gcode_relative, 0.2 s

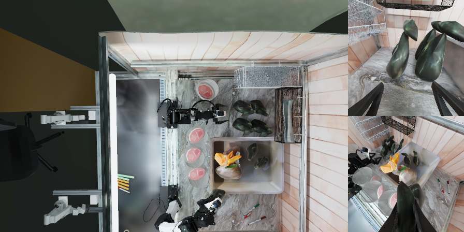R 240 -167 423, 59 45 -67, 62 -78 3, 22. L 372 310 105, 98 4 -20, 5 -100 4, 95. Camera 44 358 2020, -1 -3 -100, 100 -2 -1

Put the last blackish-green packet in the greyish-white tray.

T1 G91 G1 X24.8 Y-5.6 Z0.5 A-0.1 B-0.1 C-1.3 S0.0
T2 G91 G1 X0.0 Y0.0 Z0.0 A0.0 B0.0 C0.0 S94.8
